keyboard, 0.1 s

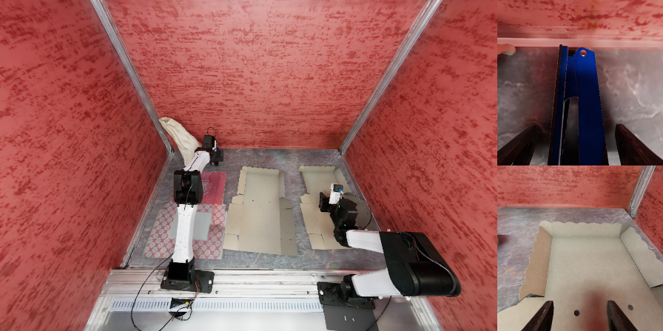R 394 716 403, 10 35 93, 100 -5 -8, 49. L -210 781 709, 0 79 61, 100 -1 2, 74. Camera 800, 1 77 63, 100 -1 0

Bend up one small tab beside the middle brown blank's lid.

R> a4 r1 s2 k2 j1 x9 L> r6 s4
